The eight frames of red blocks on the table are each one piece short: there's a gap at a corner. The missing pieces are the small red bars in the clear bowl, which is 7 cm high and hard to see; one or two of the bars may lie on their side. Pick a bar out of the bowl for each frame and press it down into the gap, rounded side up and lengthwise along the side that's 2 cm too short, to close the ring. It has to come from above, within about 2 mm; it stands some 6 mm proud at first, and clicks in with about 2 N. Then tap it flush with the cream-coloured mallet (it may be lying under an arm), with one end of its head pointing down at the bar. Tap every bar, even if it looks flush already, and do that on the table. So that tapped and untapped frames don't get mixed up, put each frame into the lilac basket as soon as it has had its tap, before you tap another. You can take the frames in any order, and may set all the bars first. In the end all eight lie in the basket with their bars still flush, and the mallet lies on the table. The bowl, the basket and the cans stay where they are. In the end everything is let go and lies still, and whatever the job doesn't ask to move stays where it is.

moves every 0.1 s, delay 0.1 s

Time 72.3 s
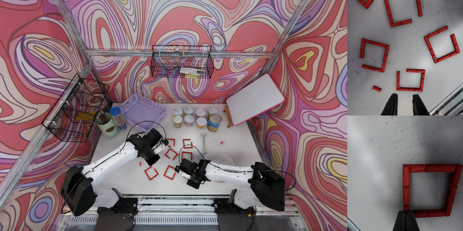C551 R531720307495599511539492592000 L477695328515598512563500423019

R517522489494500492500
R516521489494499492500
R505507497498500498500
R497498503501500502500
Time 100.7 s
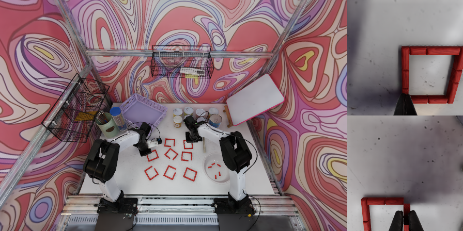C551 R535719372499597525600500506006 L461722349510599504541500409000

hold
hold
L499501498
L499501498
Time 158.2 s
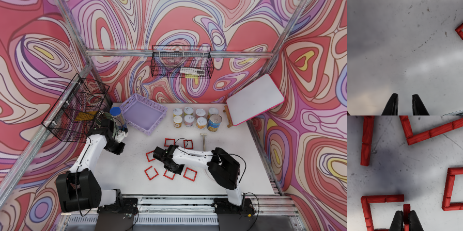C551 R507718321510599507591494459006 L426697340506599515594499465019

R501504499
R500502500
hold
hold
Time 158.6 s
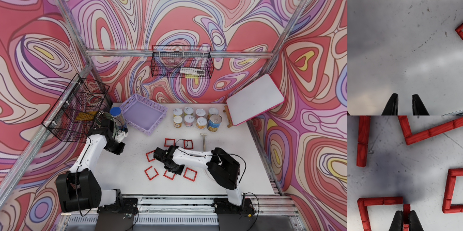C551 R507719321510599507591494459006 L426697340506599515594499465019

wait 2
R501501500
R500502500
R500503500
R500504500
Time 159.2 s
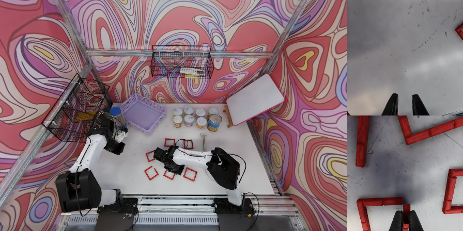C551 R508719321510599507591494459006 L426697340506599515594499465019

R500505500
R500505500
R500503500
hold
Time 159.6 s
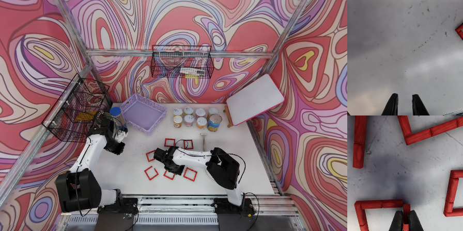C551 R508720321510599507591494459006 L426697340506599515594499465019

hold
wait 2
R500495500500499500514
R500490500500499500511
R501487503500499500508
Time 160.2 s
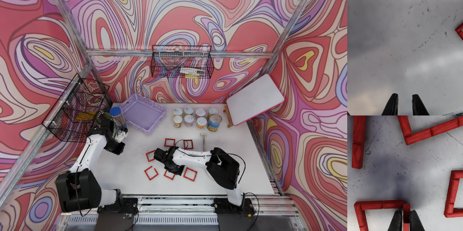C551 R508721321510599507591494459012 L426697340506599515594499465019

R502483505
R501483506
R499485506
R499487504
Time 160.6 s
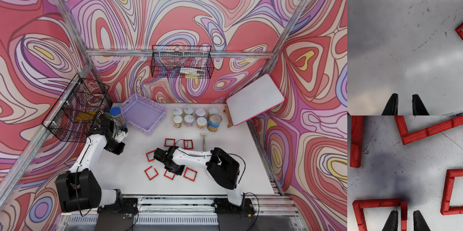C551 R508720320512599507591492460017 L426697340506599515594499465019

R498487504
R498487505
R498489505501499502483
R498491504501499502483
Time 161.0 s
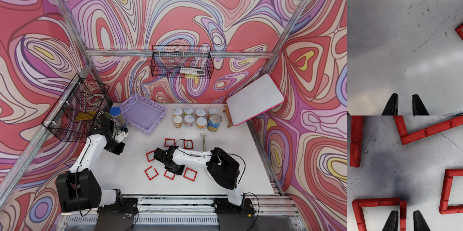C551 R508719320512599506591492460010 L426697340506599515594499465019

R499495504
R500498503
R500501503
R500504503
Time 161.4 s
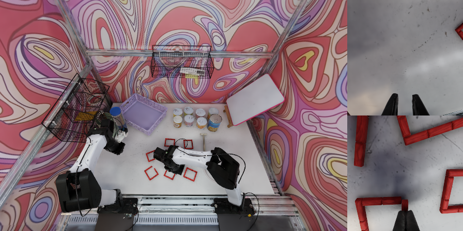C551 R508719321512599507592492461000 L426697340506599515594499465019

R501508502
R502512501500501500500
R504515499499501499500
R505518498498501498500
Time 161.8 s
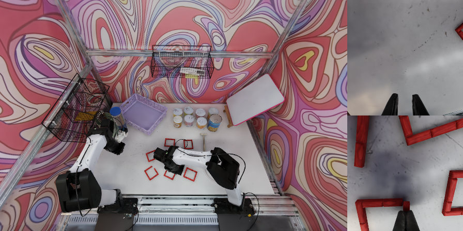C551 R508720321511599507592493461000 L426697340506599515594499465019

R507524496496501497500
R509529494495501496500
R509528494495501496500
R509527494495501496500
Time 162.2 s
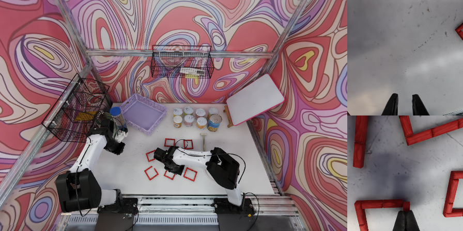C551 R508721321510599507592493461000 L426697340506599515594499465019

R504511499498500498500
R501499503501500501500
R501499503
R501500503
R501500503
R501500503
R501500503
R501500503
R501500503
R501500502
R501500502
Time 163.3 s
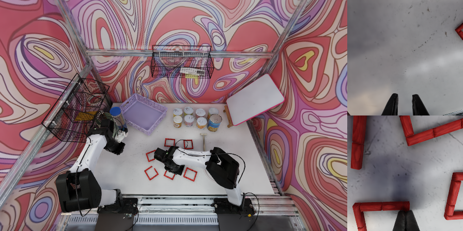C551 R508721321510599507592493461000 L426697340506599515594499465019

hold
hold
hold
R501496500500500499519
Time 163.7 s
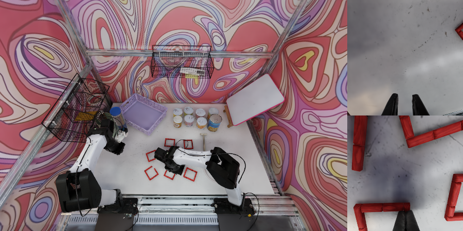C551 R508721321509599507592494461000 L426697340506599515594499465019

R500491500500500499519
R504483500500500499513
R508475499
R521465498500498501500
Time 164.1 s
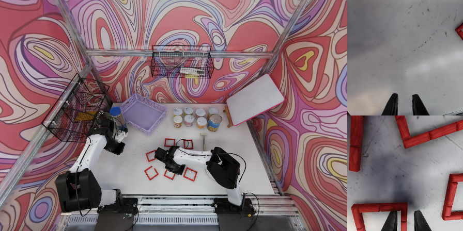C551 R509720321510599506592493461018 L426697340506599515594499465019

R533458496500495503500
R543462493499493502500
R545470490497491501500
R540480489496491500500
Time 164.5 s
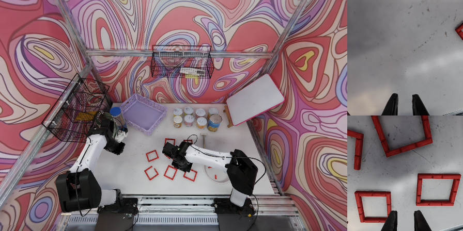C551 R518708322504599509593499463018 L426697340506599515594499465019

R539485488495490500500
R539485487495490500500
R537485488495490501500
R538486488495490501500
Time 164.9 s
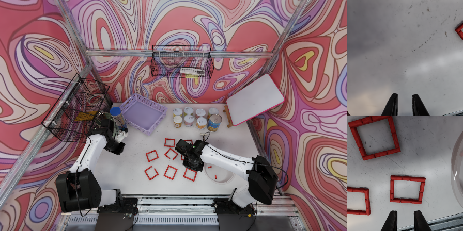C551 R532702320502600508595501469018 L426697340506599515594499465019

R540489487495490501500
R539492486495490501500
R540496486494489502500
R540500486494488502500
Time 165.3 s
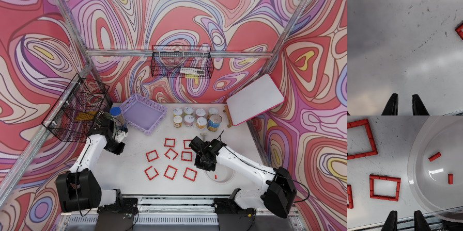C551 R545698319499600507596503474018 L426697340506599515594499465019

R538503487494487502500
R533511487494486503500
R529518489494485504500
R524523490494485504500
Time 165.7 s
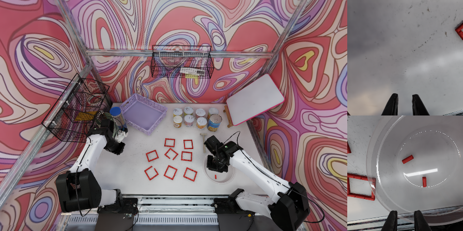C551 R560700316497600503598503480018 L426697340506599515594499465019

R512515494497487504500
R501514499499489505500
R496515502501492505500
R497517502500495504500
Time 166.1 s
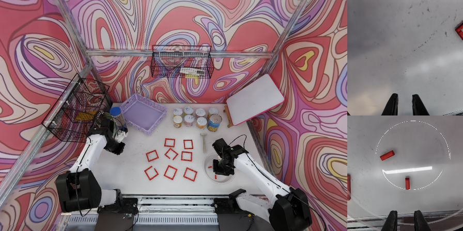C551 R567706313497600499599503488018 L426697340506599515594499465019

R497515502500496504500
R496512504501497503500
R495510503500498503500
R495510503500498503500
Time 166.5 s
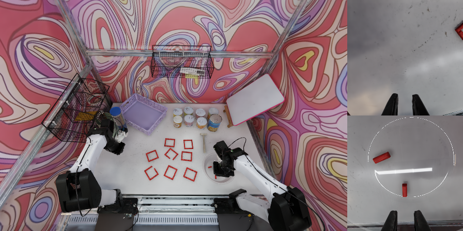C551 R568711313496600499600504491018 L426697340506599515594499465019

R496509502499499503500
R496510501499499503500
R495509501499499503500
R495506501499499503500
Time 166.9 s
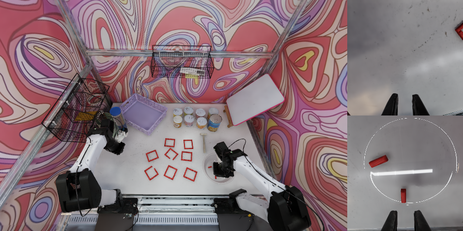C551 R568714313496600499600504491018 L426697340506599515594499465019

R495503501499499502500
R495502501
R495501500498499502500
R495501499498499502500
